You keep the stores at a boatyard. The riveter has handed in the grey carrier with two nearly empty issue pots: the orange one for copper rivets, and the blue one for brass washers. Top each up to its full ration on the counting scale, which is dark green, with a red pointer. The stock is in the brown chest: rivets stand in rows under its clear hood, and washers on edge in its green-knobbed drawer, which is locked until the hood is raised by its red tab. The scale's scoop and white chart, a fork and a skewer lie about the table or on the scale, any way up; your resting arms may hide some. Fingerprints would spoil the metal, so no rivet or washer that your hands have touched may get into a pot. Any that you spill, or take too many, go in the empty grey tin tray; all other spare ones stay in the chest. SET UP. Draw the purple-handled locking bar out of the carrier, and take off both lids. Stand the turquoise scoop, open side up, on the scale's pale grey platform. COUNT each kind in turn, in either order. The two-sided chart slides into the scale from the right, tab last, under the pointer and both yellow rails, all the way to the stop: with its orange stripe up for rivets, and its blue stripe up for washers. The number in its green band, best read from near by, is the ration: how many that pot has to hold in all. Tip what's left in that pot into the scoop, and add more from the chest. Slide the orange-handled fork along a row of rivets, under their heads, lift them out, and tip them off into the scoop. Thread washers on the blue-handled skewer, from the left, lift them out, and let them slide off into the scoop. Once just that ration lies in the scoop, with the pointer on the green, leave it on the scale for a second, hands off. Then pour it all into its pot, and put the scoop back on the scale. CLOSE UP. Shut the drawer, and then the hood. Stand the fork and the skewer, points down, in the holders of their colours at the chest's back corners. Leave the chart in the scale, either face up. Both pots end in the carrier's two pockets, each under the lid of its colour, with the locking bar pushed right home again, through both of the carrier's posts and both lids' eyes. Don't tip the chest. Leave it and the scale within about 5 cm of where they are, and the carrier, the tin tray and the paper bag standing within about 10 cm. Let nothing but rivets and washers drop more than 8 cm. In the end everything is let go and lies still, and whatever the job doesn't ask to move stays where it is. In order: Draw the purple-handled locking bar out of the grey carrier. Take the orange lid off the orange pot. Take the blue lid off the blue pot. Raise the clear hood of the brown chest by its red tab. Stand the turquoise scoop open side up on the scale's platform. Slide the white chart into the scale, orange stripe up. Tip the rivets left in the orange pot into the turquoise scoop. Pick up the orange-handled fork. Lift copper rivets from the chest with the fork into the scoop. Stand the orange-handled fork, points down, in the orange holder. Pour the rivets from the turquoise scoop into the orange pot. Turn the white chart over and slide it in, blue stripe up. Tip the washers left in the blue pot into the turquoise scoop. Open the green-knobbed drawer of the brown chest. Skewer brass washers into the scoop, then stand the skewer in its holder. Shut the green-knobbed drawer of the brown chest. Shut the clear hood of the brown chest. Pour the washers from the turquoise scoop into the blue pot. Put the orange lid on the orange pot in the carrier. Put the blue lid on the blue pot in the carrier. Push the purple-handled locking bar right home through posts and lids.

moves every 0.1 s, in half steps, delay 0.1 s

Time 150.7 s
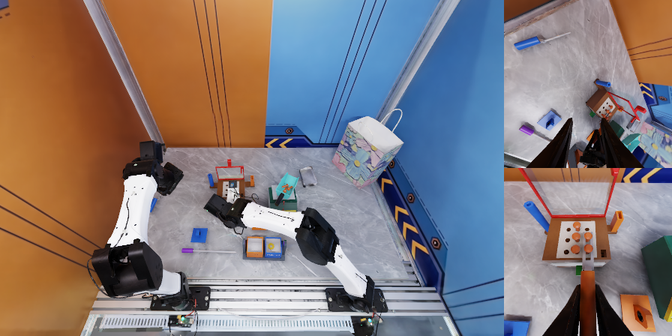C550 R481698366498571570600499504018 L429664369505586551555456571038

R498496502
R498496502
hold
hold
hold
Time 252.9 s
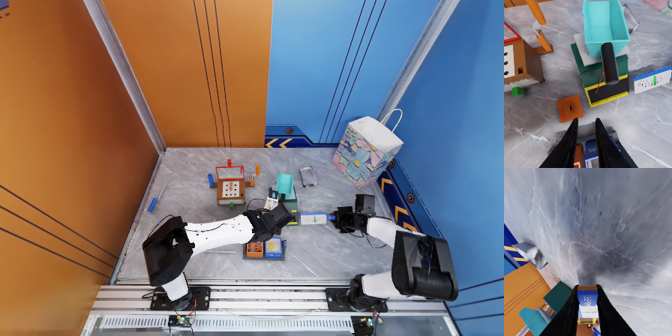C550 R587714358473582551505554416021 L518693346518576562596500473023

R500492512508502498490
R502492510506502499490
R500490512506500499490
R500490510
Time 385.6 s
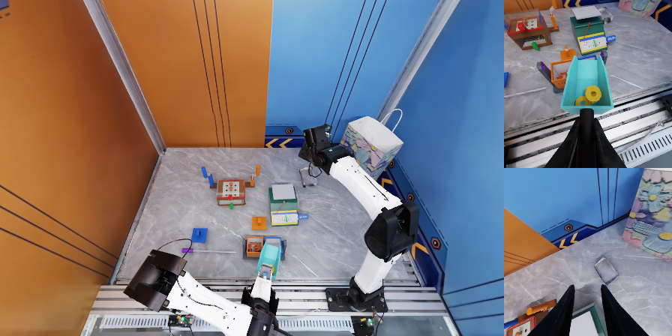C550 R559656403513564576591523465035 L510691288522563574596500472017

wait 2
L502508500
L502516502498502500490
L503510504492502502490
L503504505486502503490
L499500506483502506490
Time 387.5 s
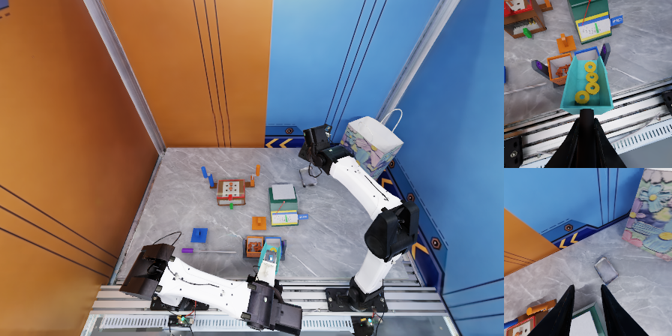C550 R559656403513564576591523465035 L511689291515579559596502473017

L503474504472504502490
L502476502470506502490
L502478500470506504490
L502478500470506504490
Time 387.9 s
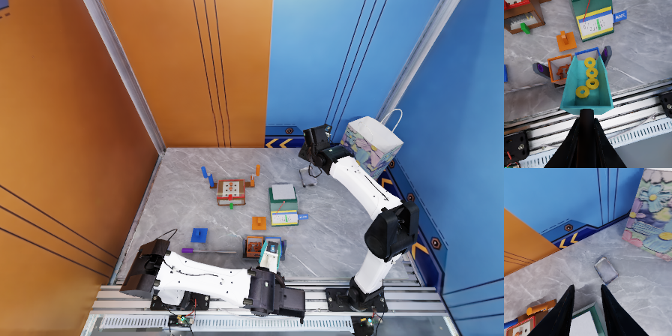C550 R559656403513564576591523465035 L512686294512585552597502474017

L504478499470508504490
L504482499468508504490
L504486497468508504490
L504488497468508504490
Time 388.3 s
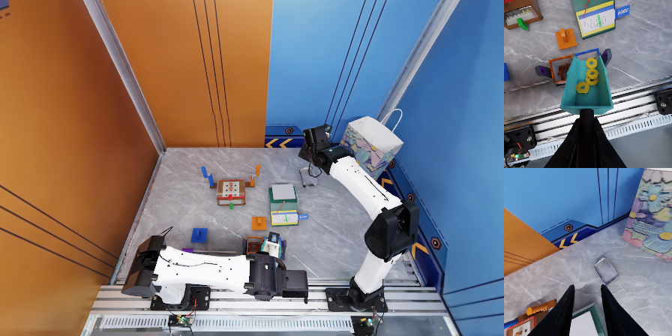C550 R559656403513564576591523465035 L512681296510590543597501474017

L505492497469508506490
L506492499469508506490
L507494496469508506490
L507494496468508504490
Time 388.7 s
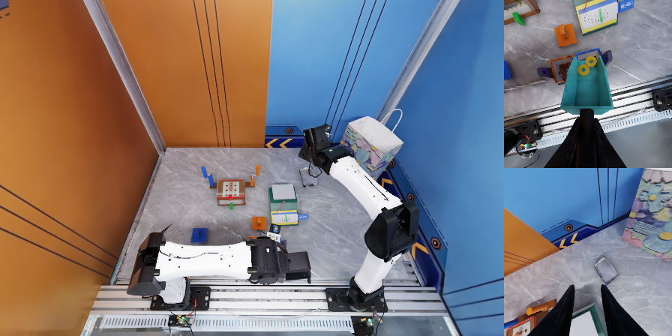C550 R559656403513564576591523465035 L512679299507594533597502474017

L507494496466508505490
L507492496466508505490
L507492496466508505490
L507494494466508505490
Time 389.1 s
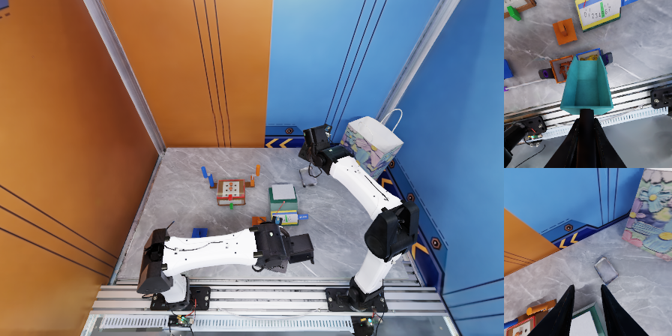C550 R559656403513564576591523465035 L514676302504597523597502474017

L507494493466508503490
L504498489472508502490
L503500483477506498490
L504502479481506498490
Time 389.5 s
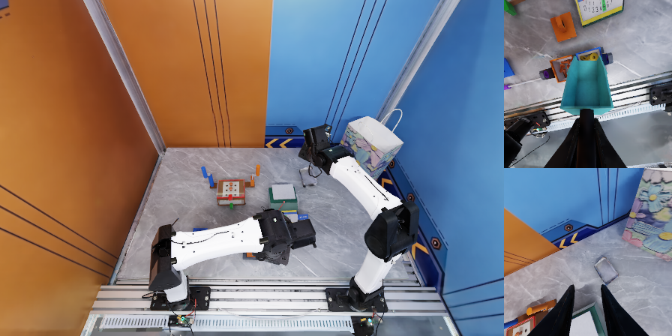C550 R559656403513564576591523465035 L514675304501599515596503474017

L506502480485506497490
L509502484487504495490
L509504486487504495490
L510504488489502494490
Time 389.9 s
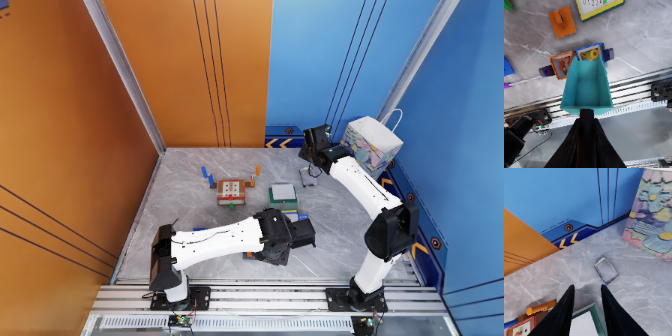C550 R559656403513564576591523465035 L513675302501599512596503472017

L509502492491502496490
L507502494
L506502499
L504502501
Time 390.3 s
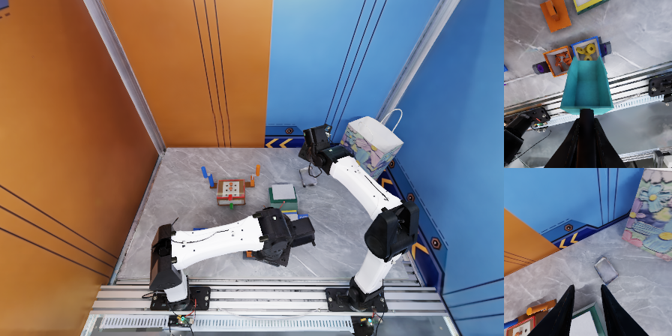C550 R559656403513564576591523465035 L514675301502600507596500471017

hold
hold
hold
hold
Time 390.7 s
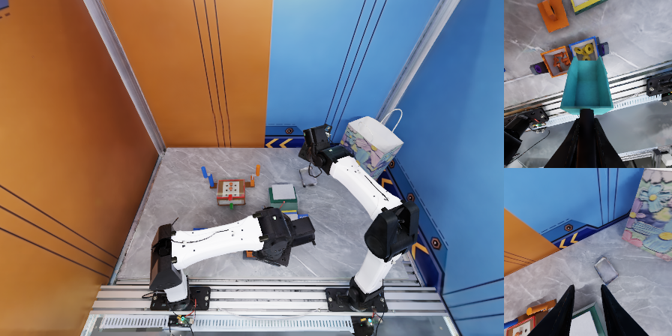C550 R559656403513564576591523465035 L515675301503600507596499471017

hold
L493504485520500496490
L489508467537500491490
L482504453558498484490
L486486450574496471490
L494478483578486470490
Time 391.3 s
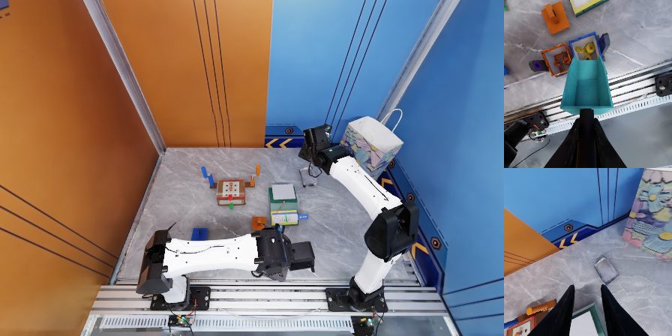C550 R559656403513564576591523465035 L512678294505597523594503466017

L505472524582476469490
L526472591571466476490
L537476633558460482490
L549488662547464489490
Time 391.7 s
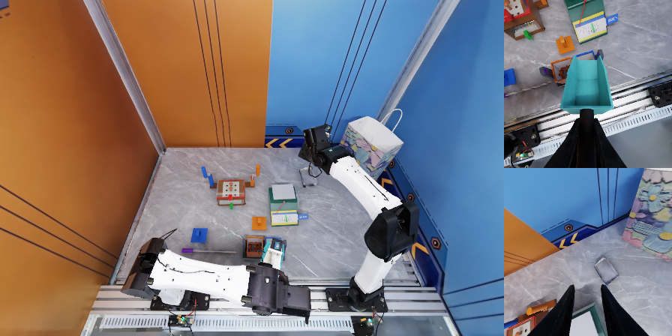C550 R559656403513564576591523465035 L513678294512585552596504472018

L556490668539470490490
L563484663536480487490
L568482658534486485490
L568480658536490487490
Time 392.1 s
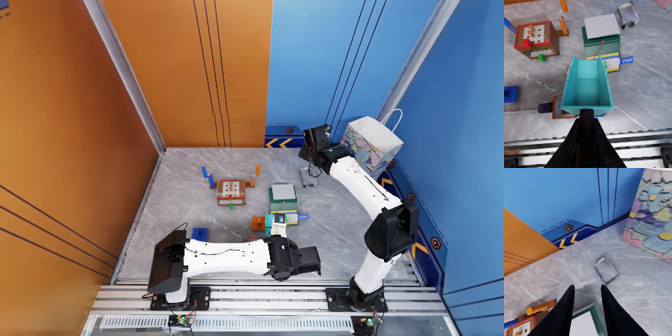C550 R559656403513564576591523465035 L520681320502576565600505492018

L567480658536492489490
L563480661541492490490
L561480663543490491490
L554484658546490495490
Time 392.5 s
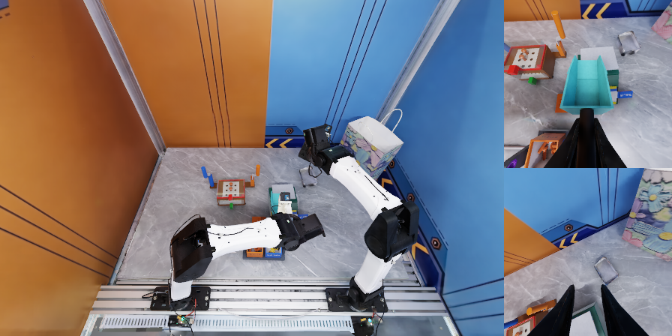C550 R559656403513564576591523465035 L528684344499568573600502499018

L549488651548488496490
L535500605538492498490
L525510562530496496490
L518508527521498494490
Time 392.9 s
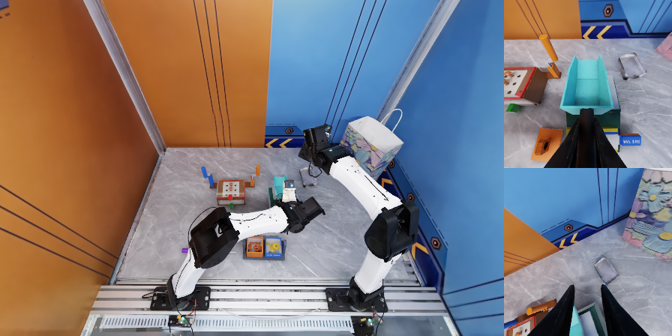C550 R559656403513564576591523465035 L533690365495557582600503504017

L513514512517498494490
L506512507514496497490
L501508506510496500490
L500504502508498500490
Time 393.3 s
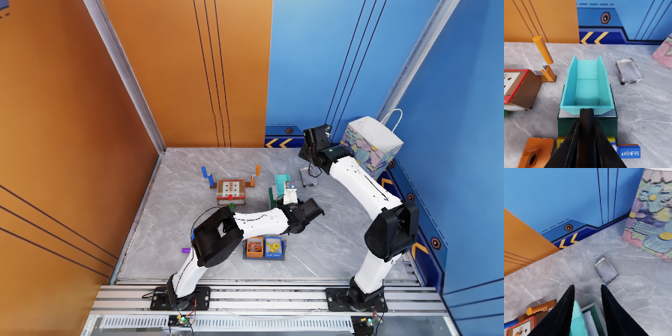C550 R559656403513564576591523465035 L535692367496552585600500504017

L500502500506498501490
L500502500506498501490
L500502500506498501490
hold
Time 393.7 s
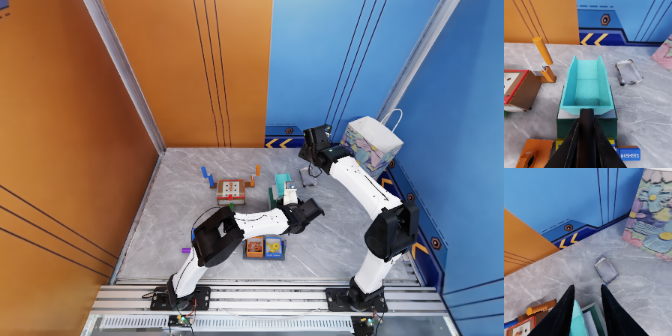C550 R559656403513564576591523465035 L535691367496551586600499505018

hold
L498502498502500502522
L498500498500500502522
L498500498500500502518
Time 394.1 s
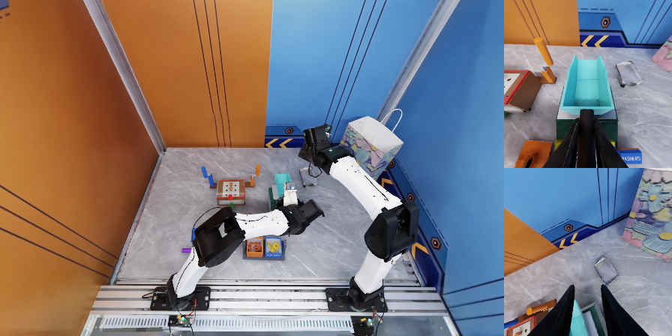C550 R559656403513564576591523465035 L535692367496549587600500505029

hold
hold
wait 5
L503488477
L507476454
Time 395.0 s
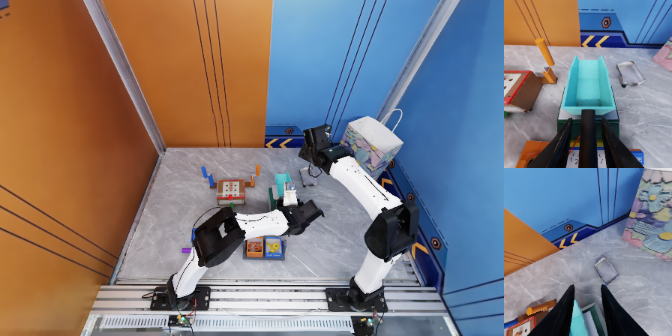C550 R559656403513564576591523465035 L535692367495549587600501505038

L505460434496502499500
L501442424493502495500
L465426438475498489500
L433418452458496486500
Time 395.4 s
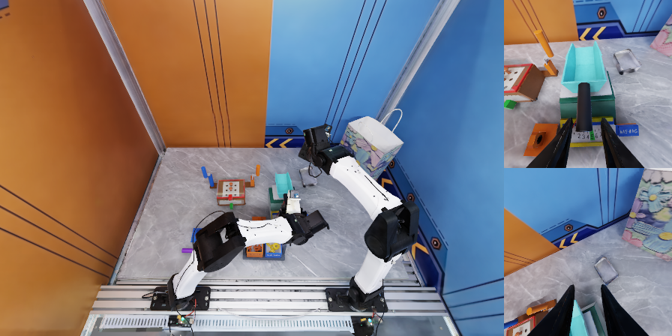C550 R559656403513564576591523465035 L536692357495553585600507501038

L394458468438496486500
L368506474423500491500
L375566468414504497500
L397606453410510498500
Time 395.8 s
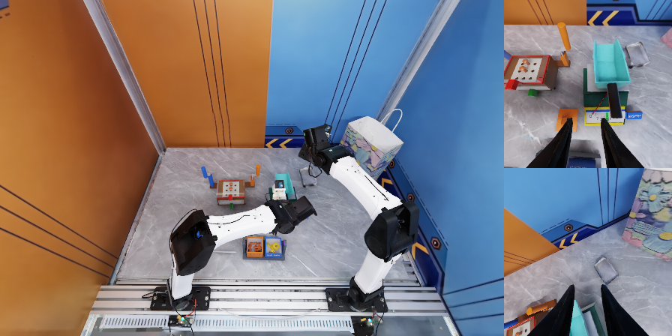C550 R559656403513564576591523465035 L520685355496572569600502504038

L442600446425514495500
L466578444441514489500
L492534459465510487500
L505508473479508488500
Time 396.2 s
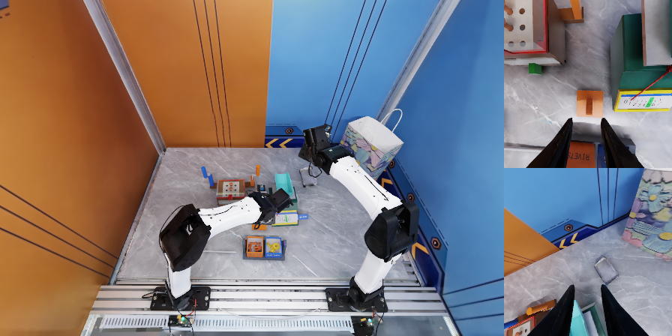C550 R559656403513564576591523465035 L507701350494591541600506501038

L509492486489504488500
L506488491494502489500
L505486493496500491500
L503486495496500493500
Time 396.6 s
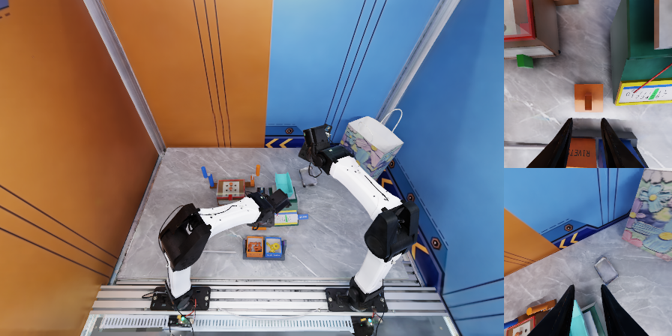C550 R559656403513564576591523465035 L507702347497593535600504498038

L501488496496500493500
L500490498
L500494498
hold
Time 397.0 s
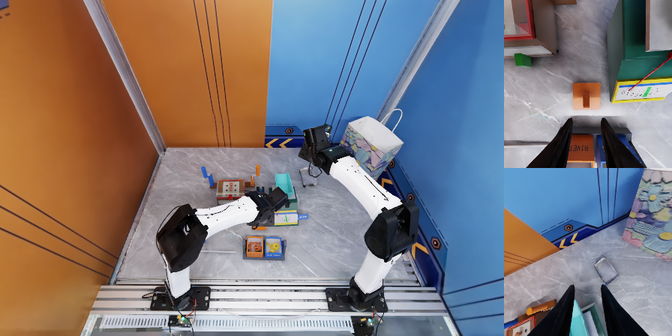C550 R559656403513564576591523465035 L508700347501594534600499498038

L497502496
L498502498
hold
L499522506
L499542515
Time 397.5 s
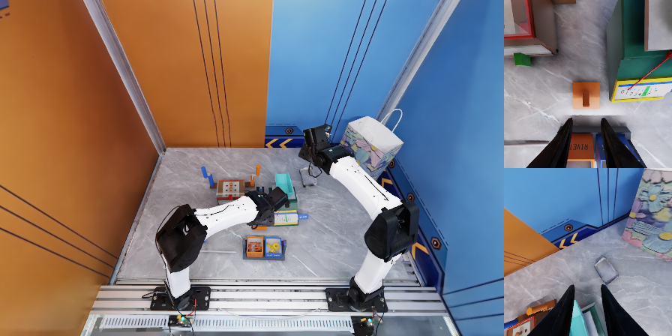C550 R559656403513564576591523465035 L508701347501594534600499498038

L498560523
L502570530
L508574531
L510572529
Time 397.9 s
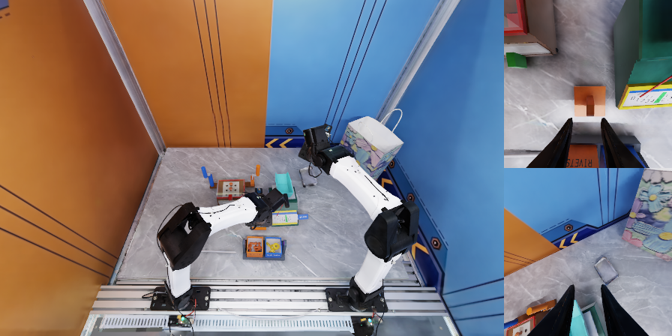C550 R559656403513564576591523465035 L506707349500594533600500499038

L512552520
L511532514
L510520510
L508518509
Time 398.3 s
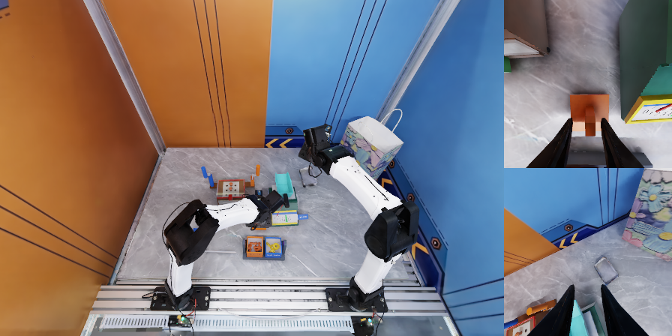C550 R559656403513564576591523465035 L507712351501594534600500498038

L505518505
L505520505
L503518504498498502462
L500512502500498502462
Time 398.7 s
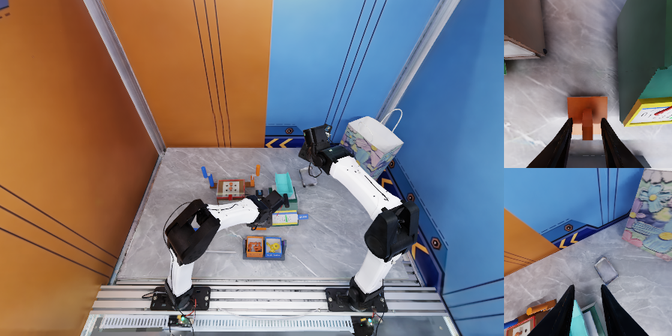C550 R559656403513564576591523465035 L507714352501594534600500498027

L502502502500498500484
L500502502500498500490
L500502502500498500490
L500500502500498500489
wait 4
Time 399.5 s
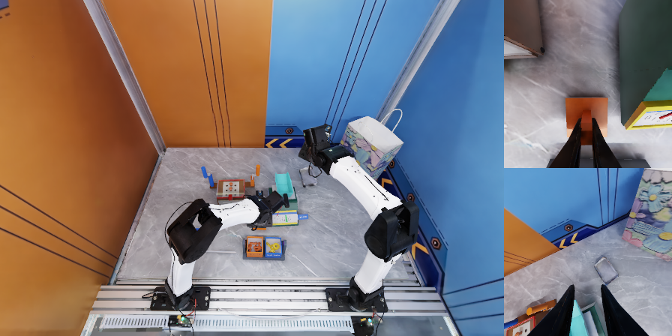C550 R559656403513564576591523465035 L507715352501594534600500498012

hold
L500476500
L500450498
L510410478
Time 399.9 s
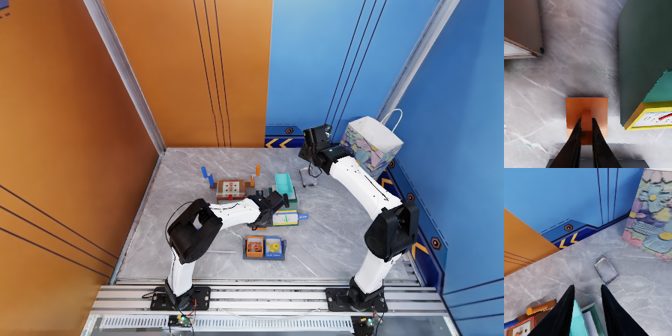C550 R559656403513564576591523465035 L508714352500594533600500499012

L520374457502502500490
L510354418500500500490
L497346384500498498490
L479358365500498502490
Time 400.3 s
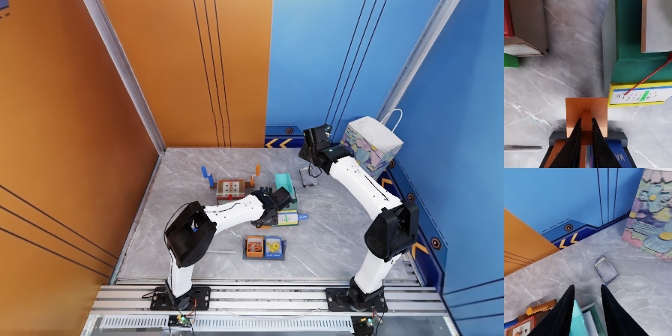C550 R559656403513564576591523465035 L512701346501595532600500498012

L468376360
L465428389503498505490
L463472420507498503490
L460512461506496501490
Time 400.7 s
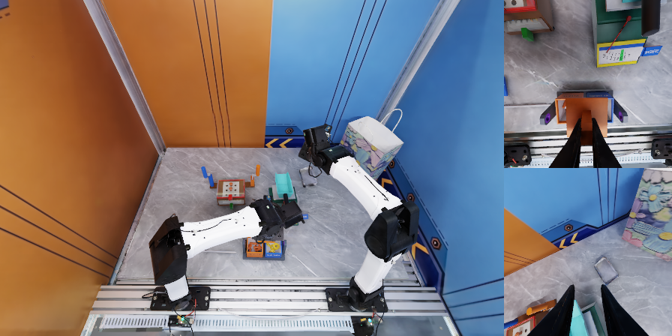C550 R559656403513564576591523465035 L512686324503595531600499495012

L457532488506494501490
L468532502507496496490
L475524509509498492490
L486502511510500490490
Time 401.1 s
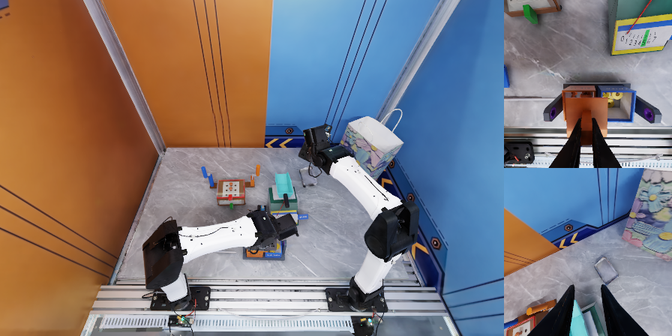C550 R559656403513564576591523465035 L506694321497595530600504497012

L492486510510500490490
L499476506511502492490
L497476505509502492490
L493478504507502496490
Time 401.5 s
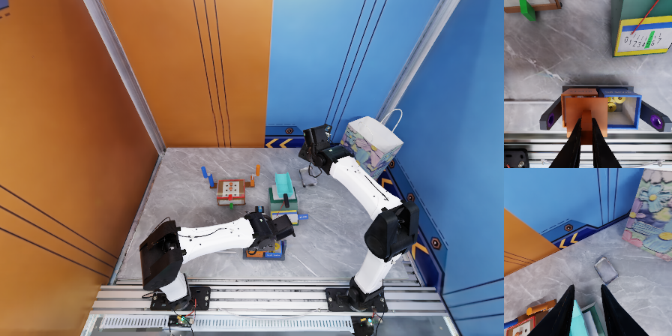C550 R559656403513564576591523465035 L506696322499595531600502498012

L490478502507502496490
L490482502505502497490
L492490502
L496498501
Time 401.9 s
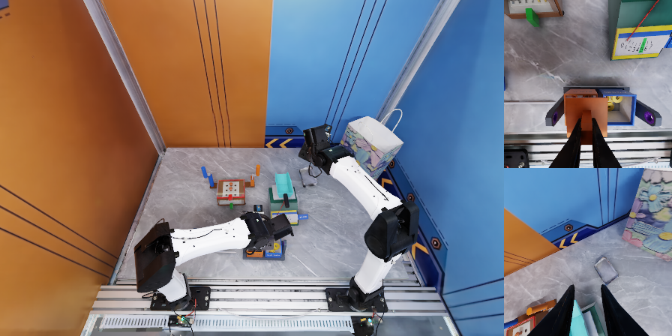C550 R559656403513564576591523465035 L505693323502594534600498498012

hold
L498504498
hold
hold
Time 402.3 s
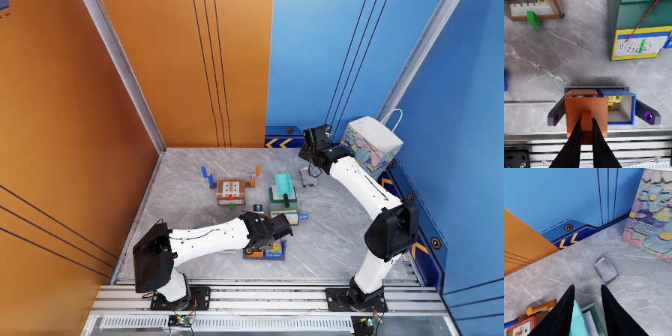C550 R559656403513564576591523465035 L505693323502594534600499497012

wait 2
L490518500
L480532500
L482528502
L497506505
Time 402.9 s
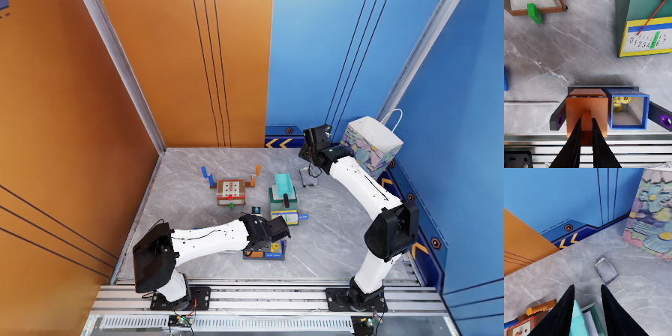C550 R559656403513564576591523465035 L501698322498594533600503497012

L509496502503500493490
L509496502
L506496501
L506496501
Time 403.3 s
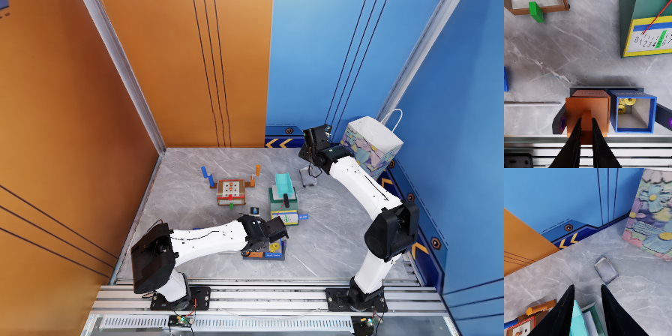C550 R559656403513564576591523465035 L501698323499594534600502497012

L506496501
L506496499
L504496499
hold
